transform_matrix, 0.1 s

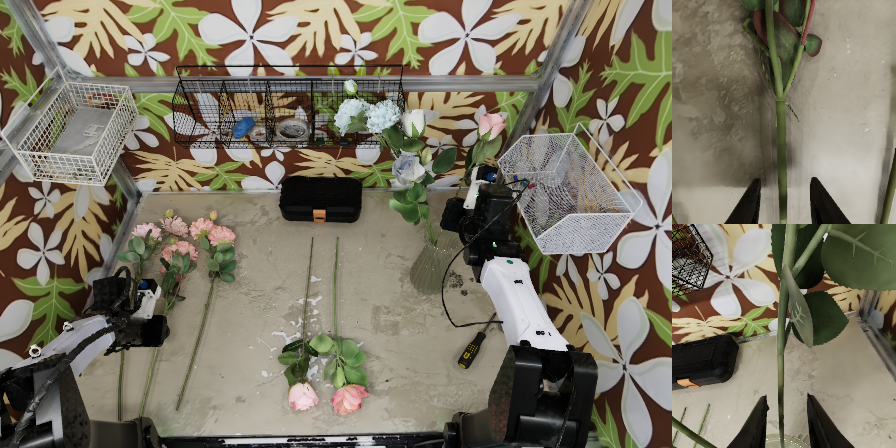R 461 -340 258, 89 0 -45, -12 -97 -23, 30. L 266 361 32, 35 -5 -94, -1 -100 5, 35. Camera -97 -56 899, 62 -1 -78, -2 -100 0
right matrix: 0.438 -0.115 0.891 0.461 -0.259 -0.966 0.002 -0.340 0.861 -0.232 -0.453 0.258; gripper: 0.030
left matrix: 0.938 -0.012 0.348 0.266 0.004 -0.999 -0.047 0.361 0.348 0.045 -0.936 0.032; gripper: 0.035

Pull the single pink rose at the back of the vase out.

right matrix: 0.419 -0.107 0.902 0.475 -0.263 -0.965 0.008 -0.338 0.869 -0.240 -0.432 0.259
left matrix: 0.934 -0.017 0.357 0.257 0.003 -0.998 -0.055 0.361 0.357 0.052 -0.933 0.078; gripper: 0.036
